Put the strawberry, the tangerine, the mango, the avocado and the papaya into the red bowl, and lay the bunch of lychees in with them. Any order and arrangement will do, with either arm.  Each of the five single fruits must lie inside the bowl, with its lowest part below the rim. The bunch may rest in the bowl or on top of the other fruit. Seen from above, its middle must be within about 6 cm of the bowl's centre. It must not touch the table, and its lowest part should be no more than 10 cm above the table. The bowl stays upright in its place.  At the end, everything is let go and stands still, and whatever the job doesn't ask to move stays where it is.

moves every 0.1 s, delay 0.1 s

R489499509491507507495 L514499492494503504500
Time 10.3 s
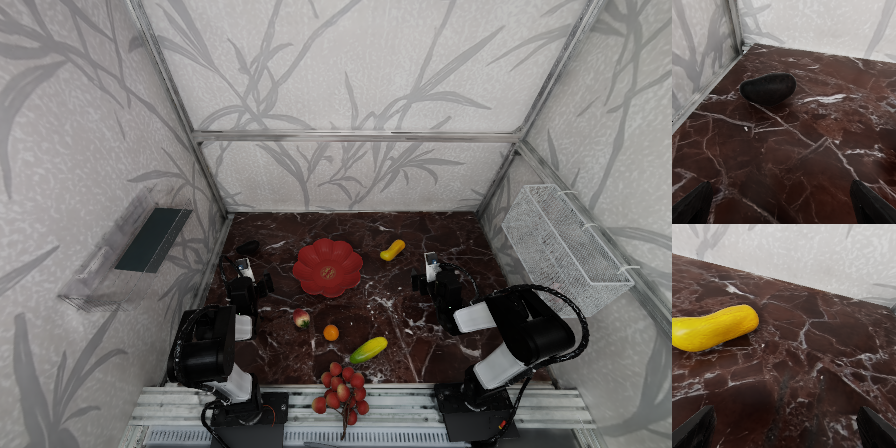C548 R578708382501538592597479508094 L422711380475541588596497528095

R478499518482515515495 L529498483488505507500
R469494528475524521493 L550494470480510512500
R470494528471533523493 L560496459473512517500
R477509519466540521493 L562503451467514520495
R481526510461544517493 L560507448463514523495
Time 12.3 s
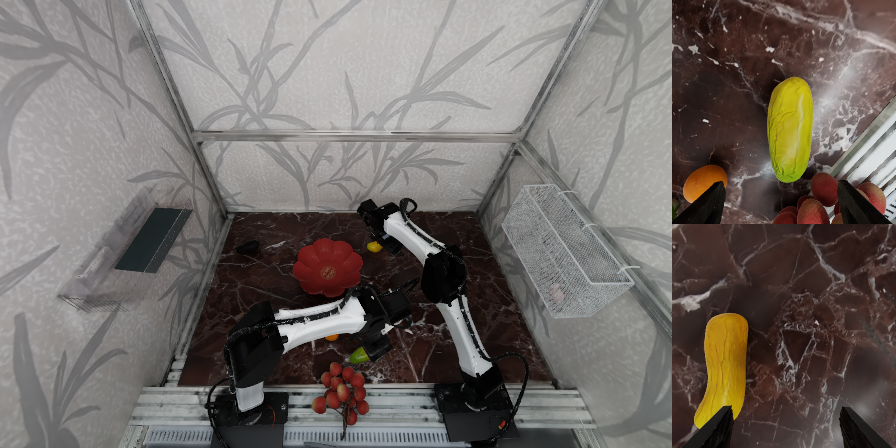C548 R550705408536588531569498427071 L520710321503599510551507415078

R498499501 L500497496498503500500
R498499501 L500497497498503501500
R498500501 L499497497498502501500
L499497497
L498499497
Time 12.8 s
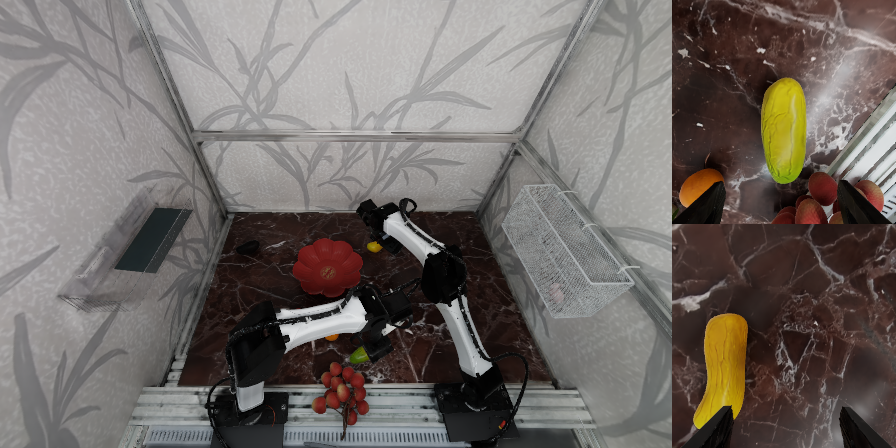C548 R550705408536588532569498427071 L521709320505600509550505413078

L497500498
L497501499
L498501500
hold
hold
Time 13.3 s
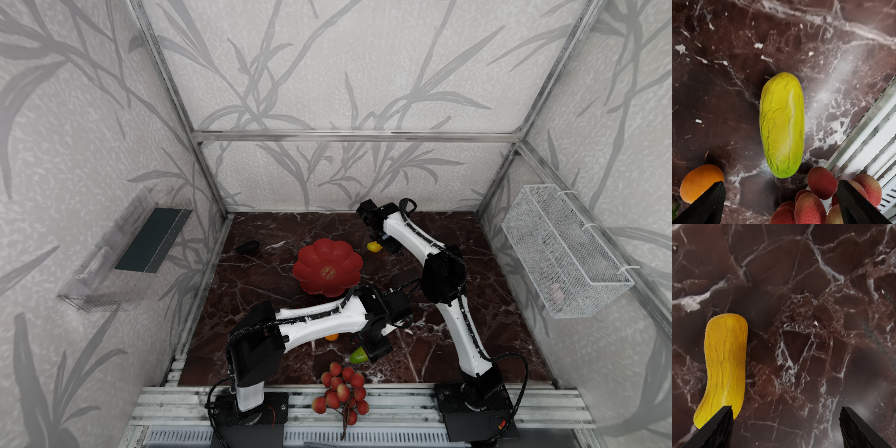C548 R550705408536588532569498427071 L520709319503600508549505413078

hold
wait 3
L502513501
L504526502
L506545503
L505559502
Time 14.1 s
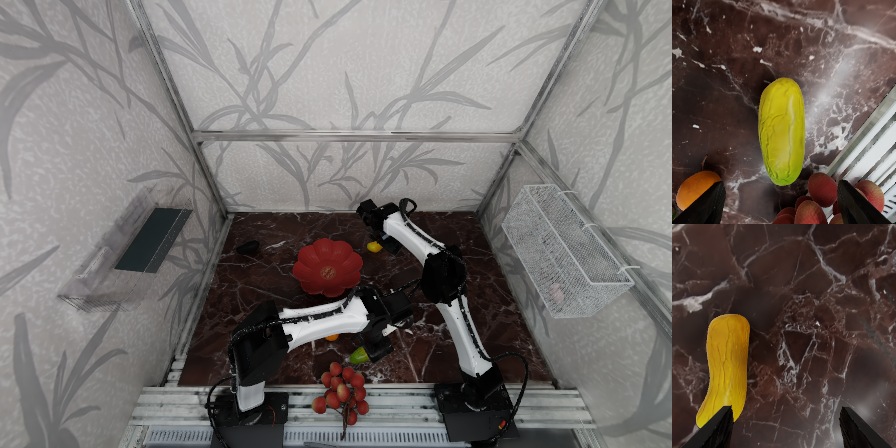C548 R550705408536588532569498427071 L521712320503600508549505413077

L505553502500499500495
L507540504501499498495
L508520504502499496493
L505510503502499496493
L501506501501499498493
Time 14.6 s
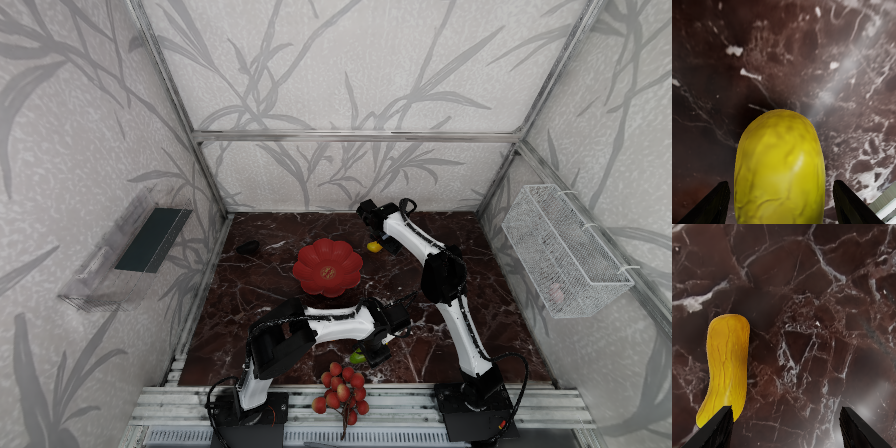C548 R550705408536588532569498427071 L523728321502600507549505413068

L498505500501499500493
L496505499500499500493
L496505498500499501493
L496504499500499501493
L498502499500499500493
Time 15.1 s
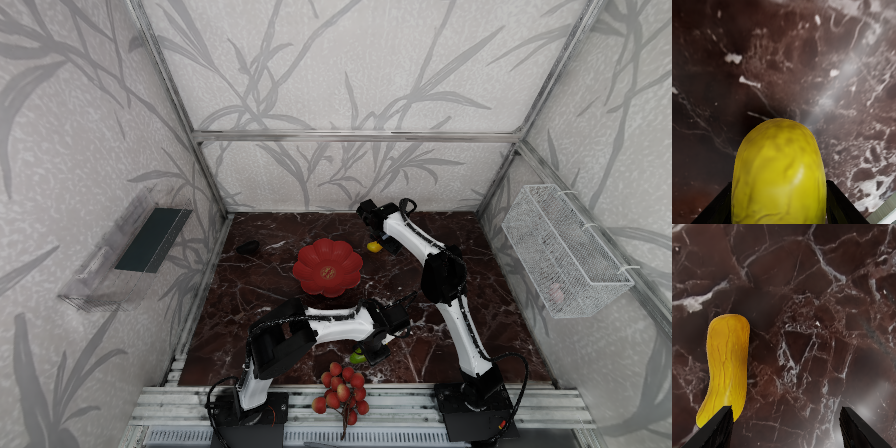C548 R550705408536588532569498427071 L523729321503600508549505413056

L498495500500499500493
L498488500500499500493
L499487500500500500493
L500487500500500499493
L503487501501500498493
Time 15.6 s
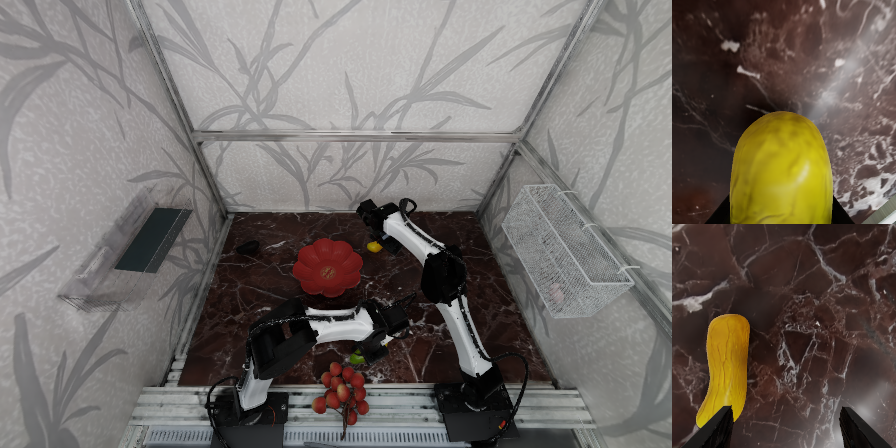C548 R550705408536588532569498427071 L522730320501600507549505413045

L503487501501500498493
L503487501501500498495
L503487501501500498495
L504488501501500498506
L505489502
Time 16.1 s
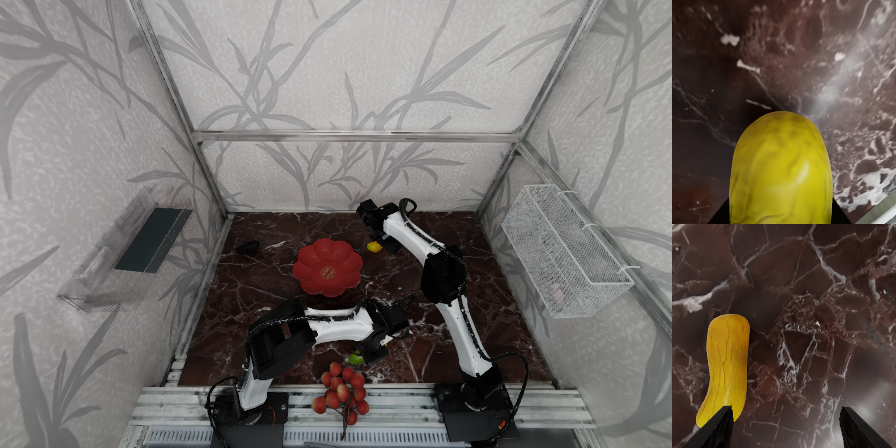C548 R550705408536588532569498427071 L522728320501600507549505413044

L504493502
L501498501
hold
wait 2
R493508512501494503500 L497487501
R485516525503488505500 L495473502
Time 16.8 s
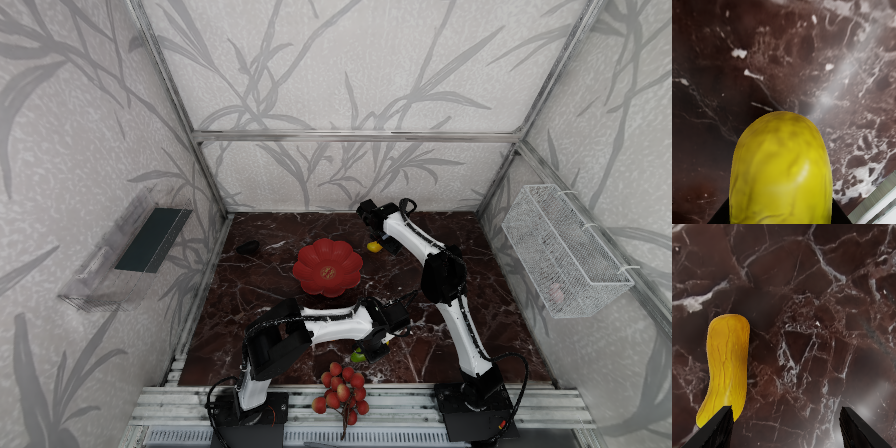C548 R549705409535588533569499428071 L522726320503600507549505413044

R480533541505482507500 L484459520500494500500
R479551551505479507500 L474450538500488500500
R488556543503484505500 L461459558499483501500
R497551532501490503500 L453472566498482503500
R500532519501495502495 L451486566497484504500
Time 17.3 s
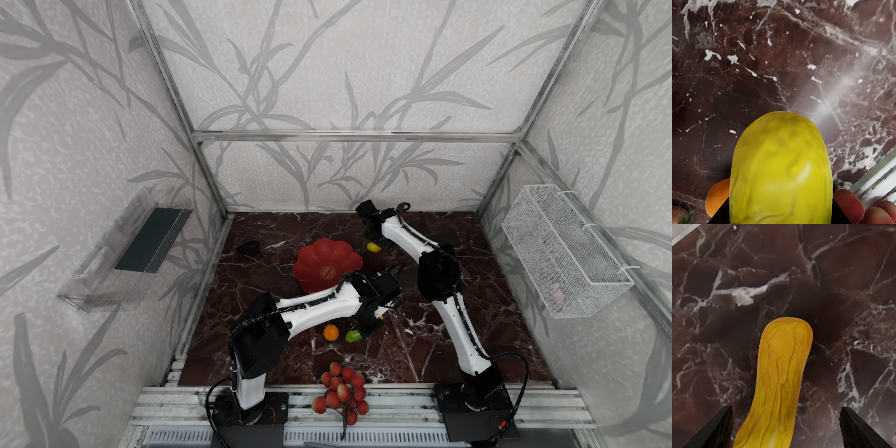C548 R543716421522588542581507442071 L516710334505599510563504422044

R499517514502497502495 L453492566497485504500
R499509509502498501493 L456498567497486504500
R501509506501499501493 L458502568496486504500
R502510504500500500493 L458505568495485504500
R503510503500500500493 L458506568495485503500
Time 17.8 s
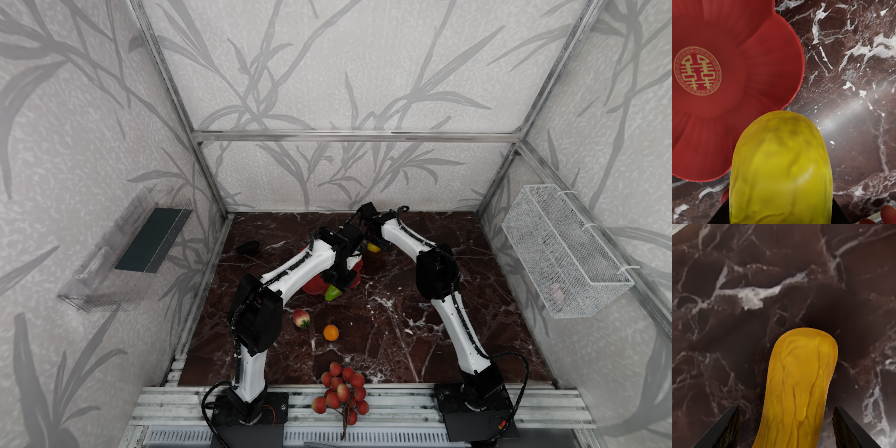C548 R542720424519587544583509445060 L498702365502599512582505443044

R503510502499500500493 L459518566495485503500
R503511502499500500493 L459530563495485503500
R504511501499500500493 L470554546494487503500
R503509501499500500493 L479572532494489502500
R502500500499500500493 L491571515495493502500
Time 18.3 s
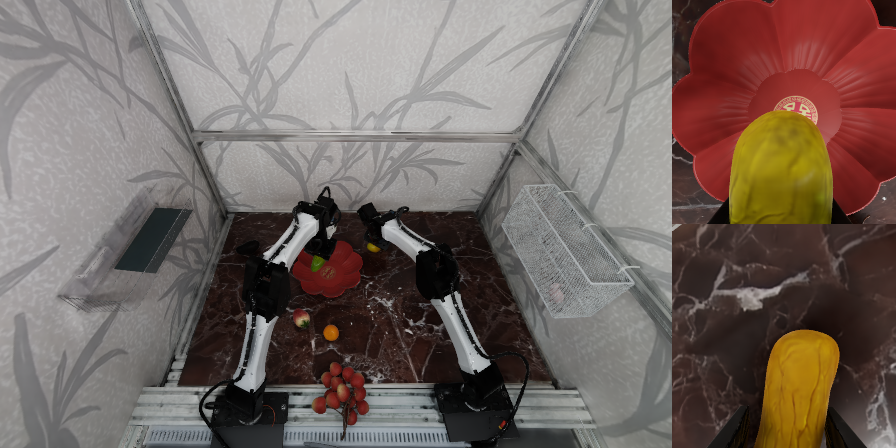C548 R543722425519588544583509445047 L481710393498600510593505465044

R501491500500500500493 L499563509498497501500
R501490500500500500493 L502543506
R501490500500500500493 L502528506
R501491500500500500493 L502520505
R501491499500501500493 L500519502
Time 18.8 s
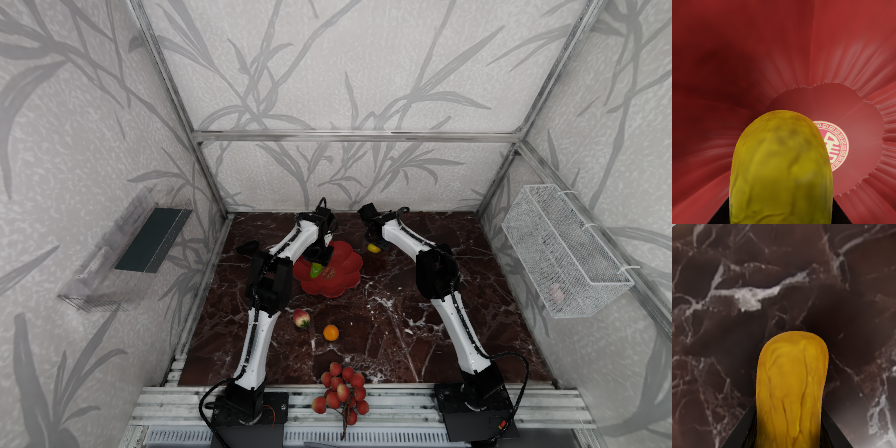C548 R543722425519588544583509445037 L481721394498600509594505467044

R500491500500501500493 L499519499
R500492500500501500495 L499520498497500501500
R500495500500501500506 L499519497496500501500
R501500498 L499515497497500501500
R501502498 L499507498
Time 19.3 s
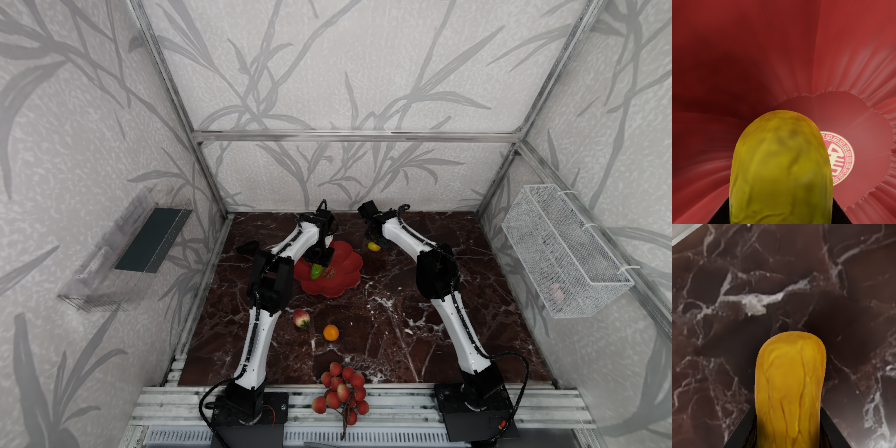C548 R543719425519588544583510445036 L481725395498600508594505467044

hold
L500496501
L500496501
L500496500
L500496500
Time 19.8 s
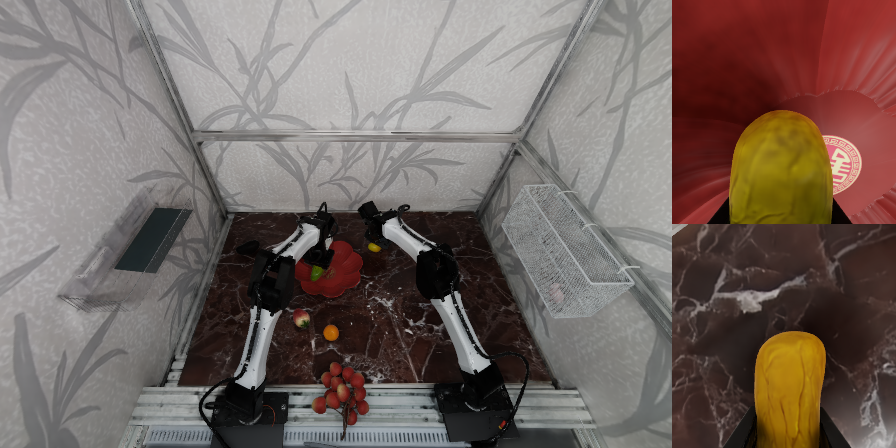C548 R543720425519588543583509445036 L481727394497600507594505467044

L501496500
L500496500
L500496500
L500496500
L500497500
L500497500
L500497500
L500497500
L500497500
L500497500
L500497500
R498487495 L500487500500500500515
R496474489 L500478499500500500515
R489453475500496500500 L496455500501503501510
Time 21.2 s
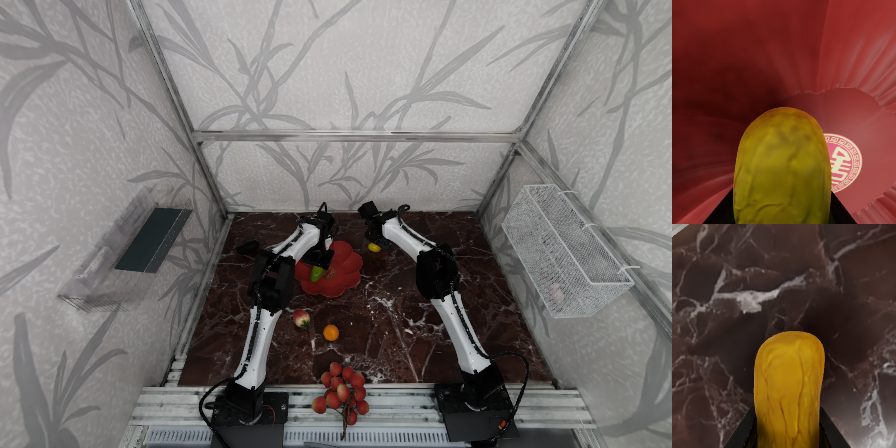C548 R543720424520588543583509445036 L481726394497600506594505467053

R480432463501493500500 L492437502503506502500
R467418450502489501500 L473429505504511504500
R459416442502488502500 L455431505504517507500
R454434435501488501500 L430456508502520511509
R454455432498489499500 L415478511501521513509
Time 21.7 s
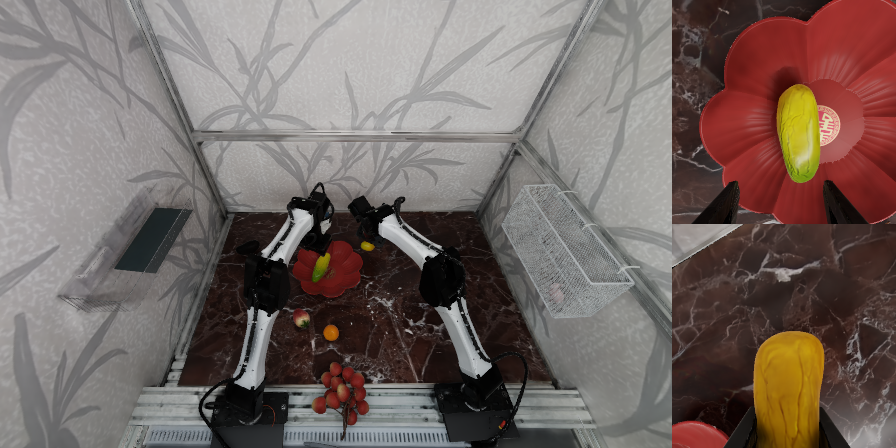C548 R531699411513587547588511455035 L476703398497599513591508459060

R453477431497490498500 L411500514500523514509
R452487432498490497500 L415509518501525514505
R456508445499491498500 L419513521502527513507
R461526458501491499500 L421514525503528513505
R476546483502493501500 L421514528504528513507
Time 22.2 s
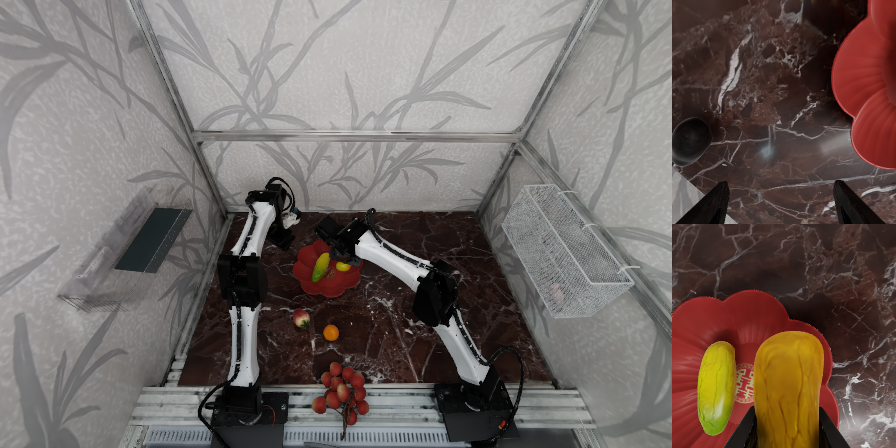C548 R505699384507589545596506473035 L438701404487598517576520438074

R486555504504495502500 L421519529503527513505
R491545517505497504500 L431522529501524512500
R491536519505498504500 L440524528500520510500
R494523514503498503500 L465521520499515507500
R498513508 L484517512499511504500
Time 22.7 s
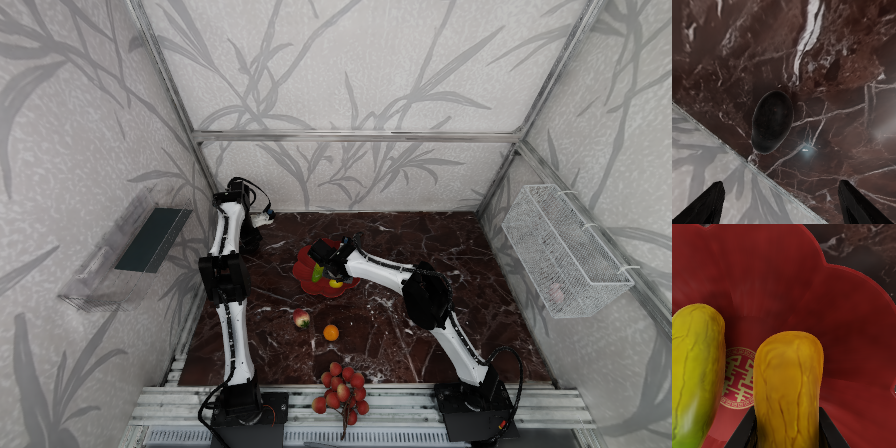C548 R501716385504588547597508476035 L413703412481595524560530425079

R501505503 L495514507498507503500
R502503501 L498513507499505502500
R504504500 L498512507499503501500
R505504499 L499513507
R504503499 L499512506
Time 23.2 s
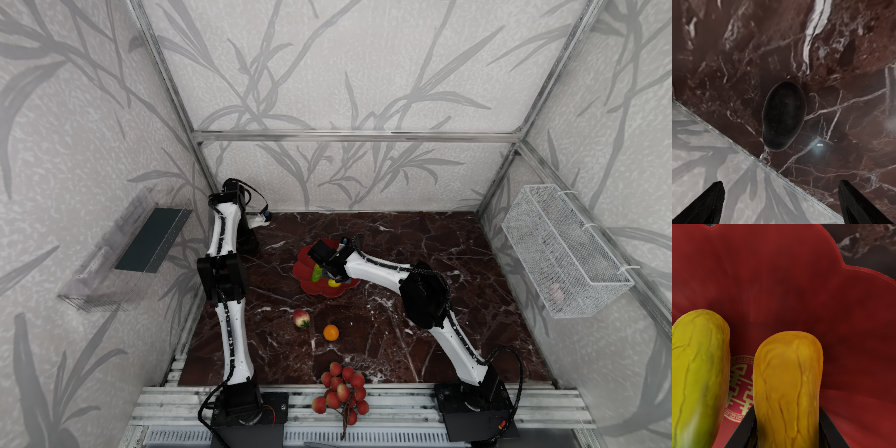C548 R500718386503587548597510477035 L410704413480595524554531422079

R502500499 L499511503
R500498499 L499505502
R499498499 L500501502
R500498499
R500497499
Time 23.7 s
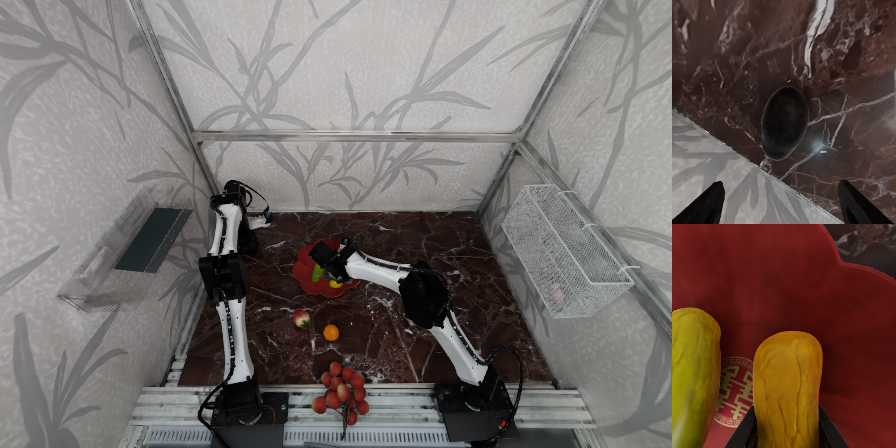C548 R501719387503588548597509478035 L410707414480595523553530421079

R500498499
R500498499
R500497499
R500497499
R500498499
R500497499
R500497499
R500497499
R500498499
R501497500
R501497500
R500497500
R500498500
hold
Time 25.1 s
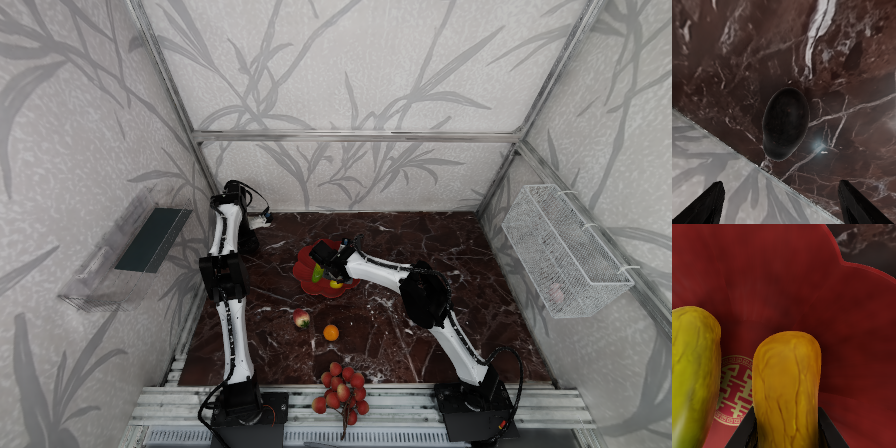C548 R501719386503588547597509478035 L410707414480595524553531421079

hold
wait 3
R500489498501500500516 L497512502
R500478496501500500516 L494525504500499500500
R502458486498491498510 L491543508
R502443478496482496500 L489555510499498500500
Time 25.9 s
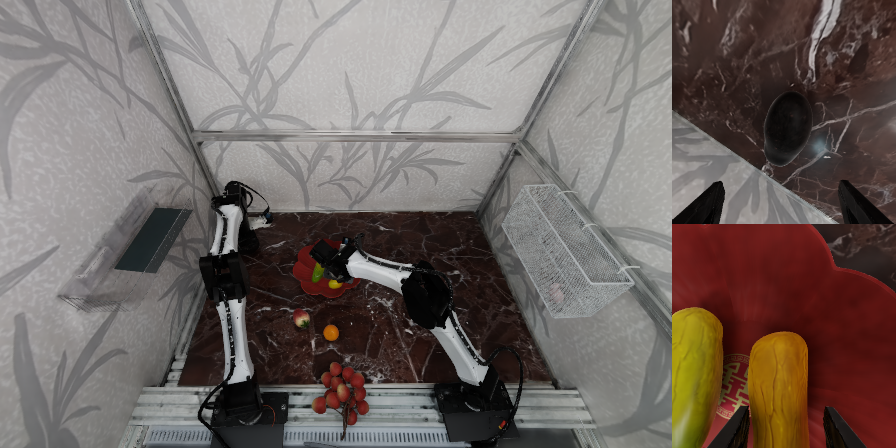C548 R502716385503588547597508478049 L410710415480595524553531421079

R499440463494468495508 L490549512501498500495
R496445450492457493508 L490540510501498500495
R495469435491449492511 L491522506502498500493
R495493426490445490507 L491508504502498501493
R493516423492443490511 L492503500501499501493
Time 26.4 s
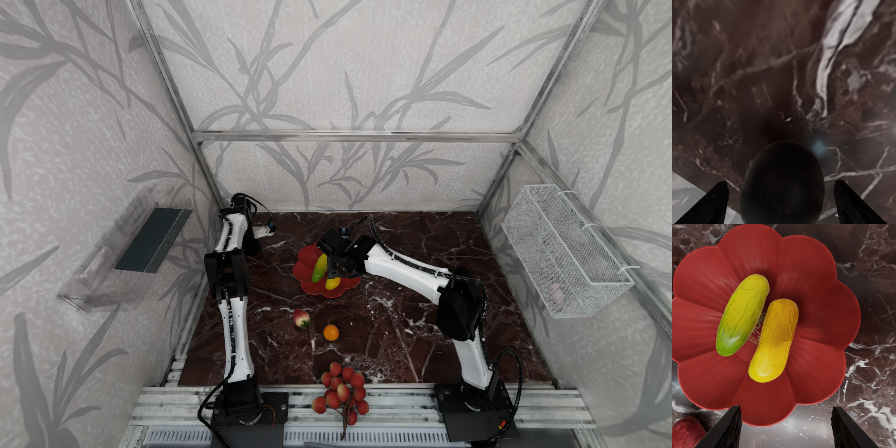C548 R504693367487591539597503523063 L409726419480595524553531421070

R488524426495443494508 L493503497500499500493
R484525429499443499511 L494504496500499500493
R480521433502443503507 L494504496499499500493
R477515440504450507505 L495501496499499500493
R476513445504456508500 L497496499501499500493
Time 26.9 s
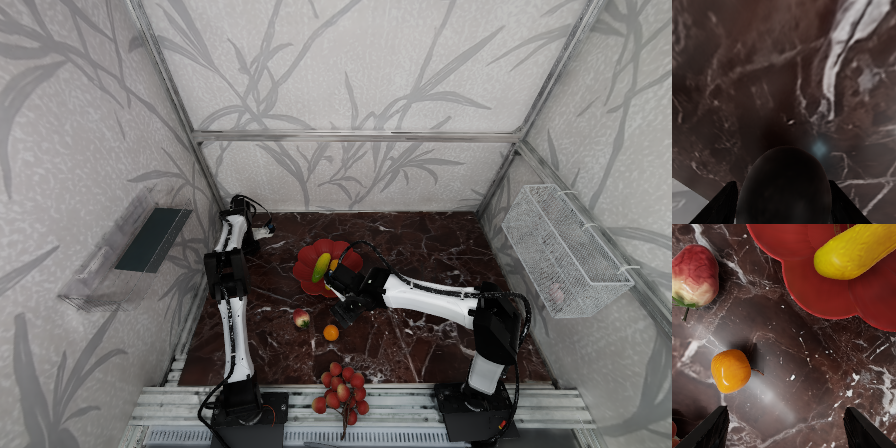C548 R505701340477595521566500575077 L408727419480595523554530421059

R478508466503471508500 L499490499501500500493
R481504484502483506500 L500484500501500500493
R483500497502491505500 L501484500501500500493
R487501499501495504500 L501484500501500500493
R490502499500496503500 L500486501501500500493
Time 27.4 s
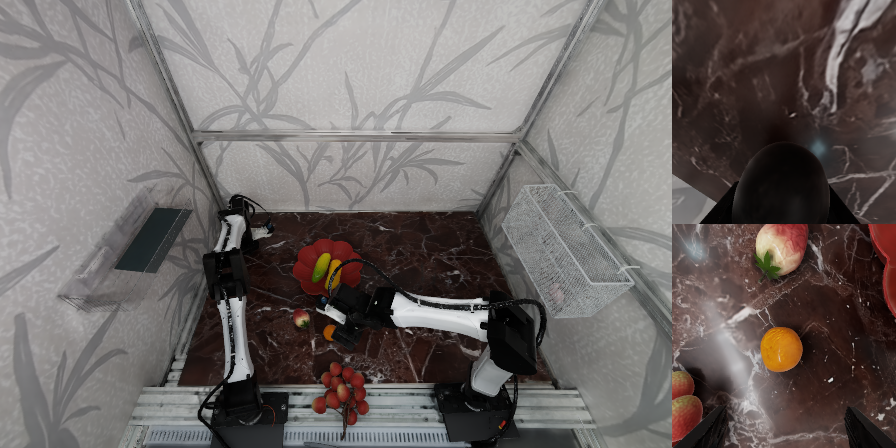C548 R502703329467593516542499591078 L407727418480595522554530421051

R491502499500497502500 L500487501501500500495
R493503499 L500487502502500500506
R496504499 L500490501
R497504499 L500492501
R499505499 L500492501
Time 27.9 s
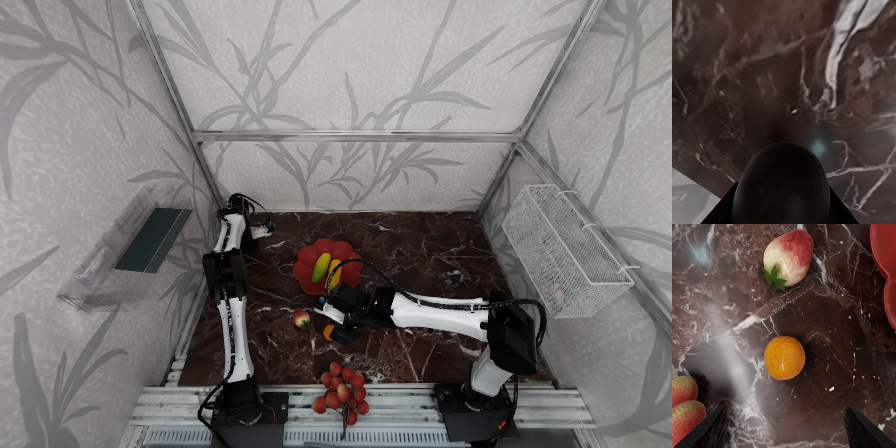C548 R500703330463592516540500592078 L407726418480595522554530421050

R499505499 L500492501
R500504499 L500493501
L500494501
L500494501
L500494501
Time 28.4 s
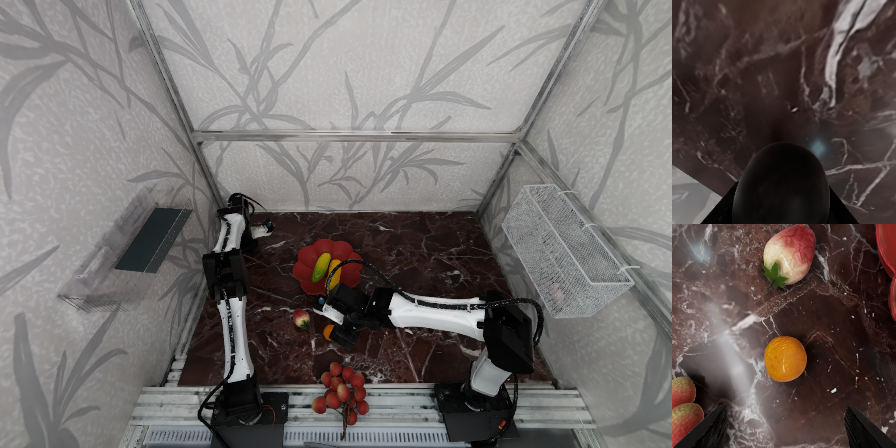C548 R500704329464592515539500592078 L407725418480595522554530421050

L500495501
L500496501
hold
hold
hold
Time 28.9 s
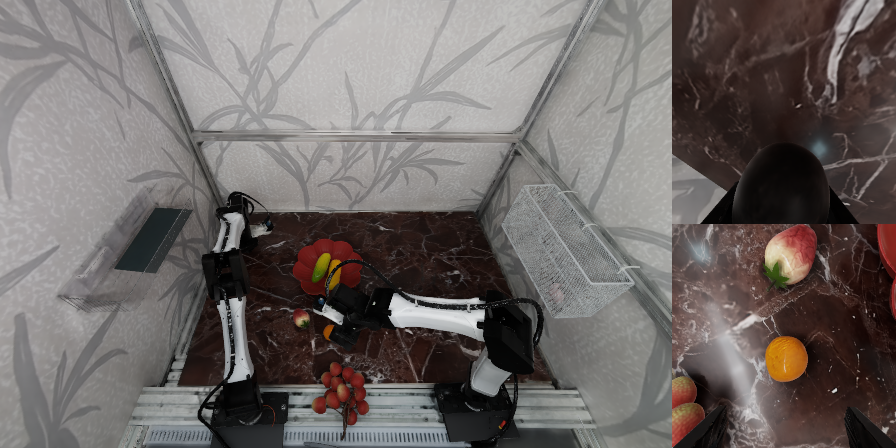C548 R500704329464592515539500592078 L407723418480595524554531422050

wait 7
R495511503 L504489496
R490523506 L508476493
R483540510 L529462488500506500500
R478552512 L549450485501512500500
R481546511500500502495 L572454484502518499500
R485536509501501503495 L588469483500522499500
R490518506501500503493 L593489483499523498500
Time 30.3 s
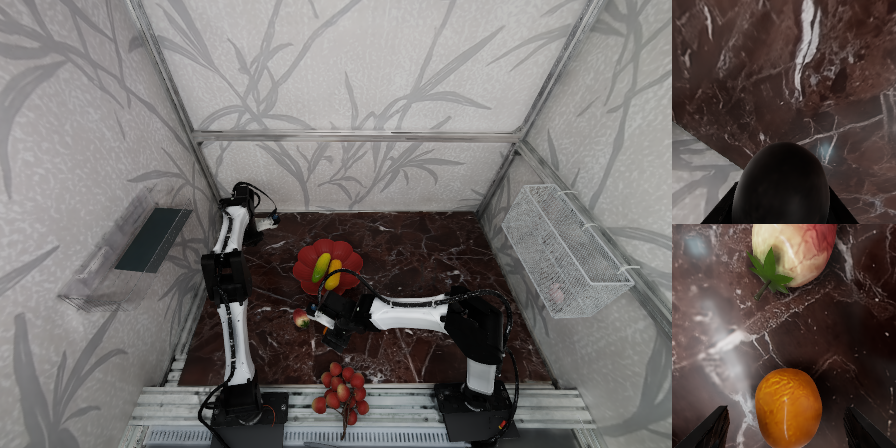C548 R494721332467593514539500592074 L424704414483594530544535417050

R493507504501500503493 L590502485498523498500
R497504504501500502493 L586505487499522498500
R499504503500501501493 L585500490501522499500
R501504502500501501493 L586496490503522499500
R501505502500501500493 L588494490504522499500
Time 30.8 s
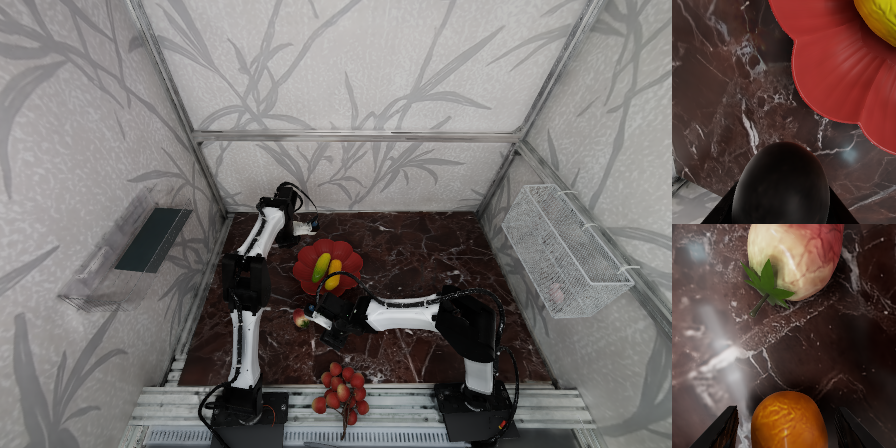C548 R492722333464592515539500592061 L460702409492594533519534408050

R502505501500500500493 L587501492504521499500
R503505500499500500493 L586507495505521499500
R503498499499500499493 L572525508505518499500
R502490500499500500493 L559547518504516500500
R501489500500500500493 L536562523501510501500
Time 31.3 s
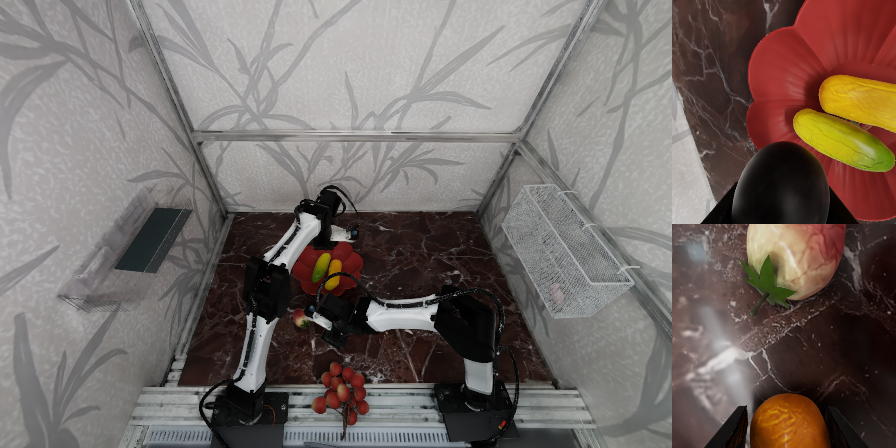C548 R492722333464592515539500592050 L491700406503591540497540409050

R501490501500500500493 L517565522499506502500
R500489501500500500493 L508544516499503501500
R500489501500500501493 L506524511
R500489501500500501495 L504515508
R500489501500500501495 L503514506
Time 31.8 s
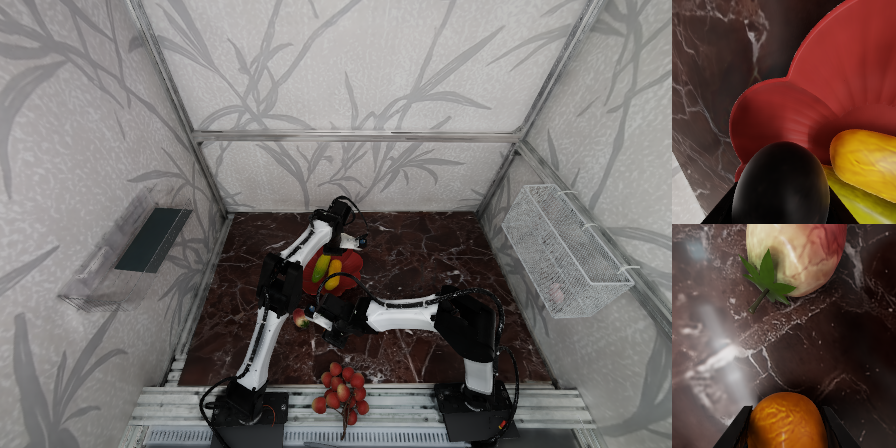C548 R492723332465592515539500592044 L497714411504592539492540409050

R500489501500500500506 L503516505
R499489501 L502516503
R498490502 L501514501
R497492502 L501507500
R498497501
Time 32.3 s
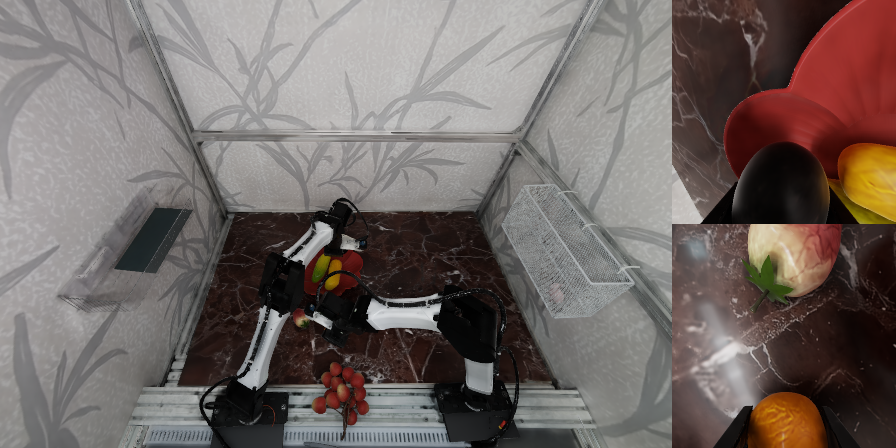C548 R493720333465593514539500592044 L498718412504592539491539409050

L501497500
L501497499
L500498499
L500498499
L500498499
L500498499
L500498499
L500498499
L500498499
L500498499
L500498499
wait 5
L499490495500500500515
L498481491500500500515
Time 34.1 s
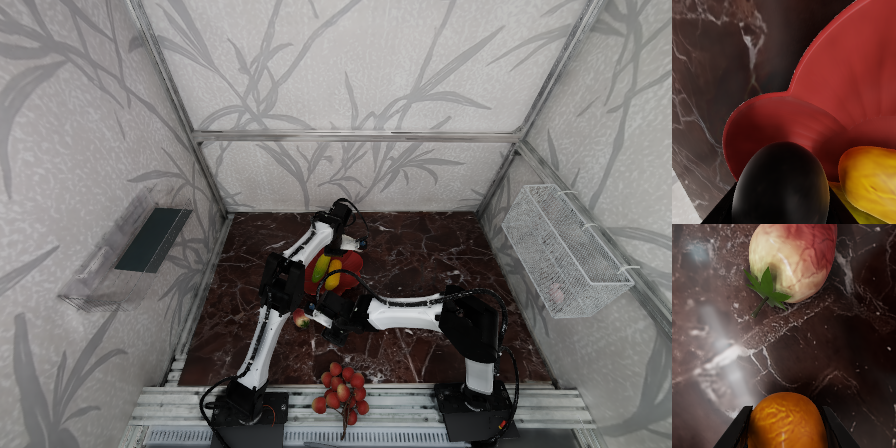C548 R492720333464592515539500592044 L498718412504592539490539409054

L490469478499494498510
L482460466497488496500
L472461455494475492500
L467467452492465489500
L460481449490457487505
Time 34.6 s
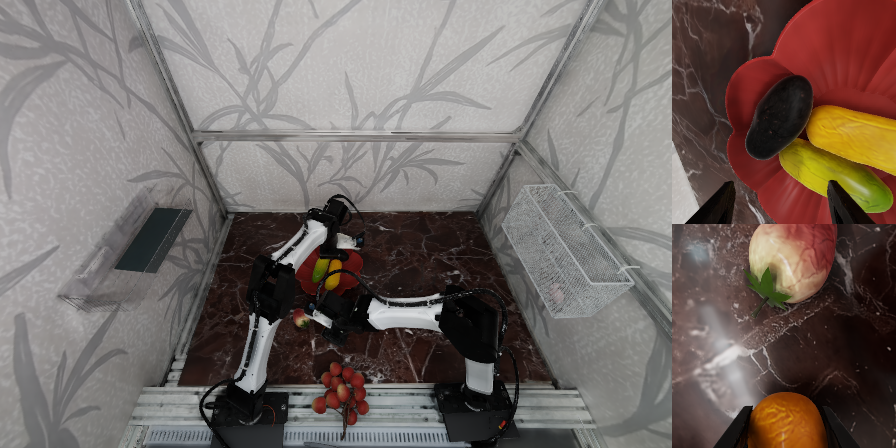C548 R492720333464592515539500592044 L491704400503592538508538408064

L457492448488453487505
L456499448488451488507
L457499449488451488500
L458499449489450489505
L458499448489450490500
